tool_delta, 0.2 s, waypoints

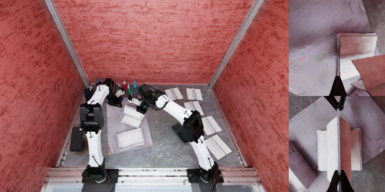R -34 765 498, -46 87 16, 38 3 92, 3. L -166 802 555, 39 92 4, 87 -35 -35, 0. Camera 891, 1 77 63, 100 -1 0

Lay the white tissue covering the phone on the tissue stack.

R484500526500500500497 L500500500
